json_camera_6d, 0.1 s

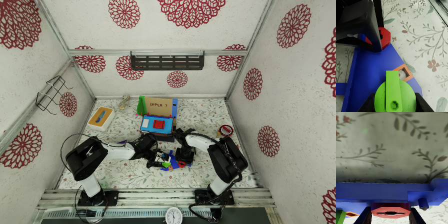R 85 306 850, -11 79 60, 96 24 -14, 42. L -21 305 844, 72 54 42, -29 80 -53, 43. Camera 879, 0 -64 -77
{"right": {"position": [0.085, 0.306, 0.850], "rotation": [0.251, -0.567, 0.785, 0.962, 0.236, -0.137], "gripper": 0.042}, "left": {"position": [-0.021, 0.305, 0.844], "rotation": [0.627, -0.265, -0.733, -0.286, 0.796, -0.533], "gripper": 0.043}}

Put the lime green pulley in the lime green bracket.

{"right": {"position": [0.094, 0.315, 0.858], "rotation": [0.250, -0.569, 0.783, 0.966, 0.199, -0.163], "gripper": 0.000}, "left": {"position": [-0.025, 0.306, 0.848], "rotation": [0.640, -0.265, -0.721, -0.288, 0.787, -0.545], "gripper": 0.000}}
